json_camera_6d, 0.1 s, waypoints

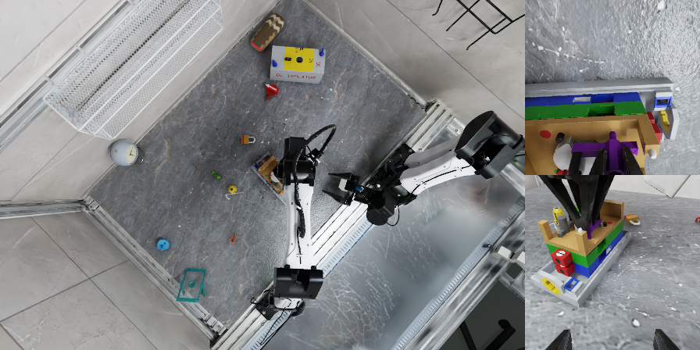R 231 30 855, -89 -30 35, 35 -94 7, 60. L 86 9 829, 0 7 100, 66 75 -6, 13. Camera 928, 0 -7 -100
{"right": {"position": [0.231, 0.030, 0.855], "rotation": [-0.304, -0.180, -0.935, 0.348, -0.935, 0.067], "gripper": 0.060}, "left": {"position": [0.086, 0.009, 0.829], "rotation": [0.753, -0.656, 0.046, 0.658, 0.751, -0.057], "gripper": 0.013}}

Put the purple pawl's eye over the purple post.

{"right": {"position": [0.231, 0.029, 0.855], "rotation": [-0.306, -0.175, -0.936, 0.353, -0.934, 0.059], "gripper": 0.060}, "left": {"position": [0.086, 0.010, 0.841], "rotation": [0.744, -0.666, 0.044, 0.668, 0.742, -0.055], "gripper": 0.007}}
